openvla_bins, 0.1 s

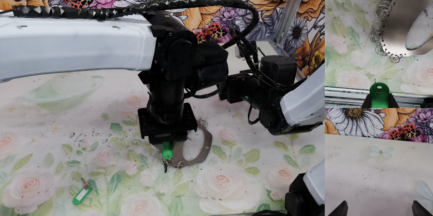R 192 -87 664, -28 -43 86, 96 -21 20, 77. L 8 80 489, 0 72 70, 99 -12 12, 20. Camera 512, -2 -71 -71

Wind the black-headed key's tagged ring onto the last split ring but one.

120 129 128 128 126 125 192 122 124 132 128 122 123 42
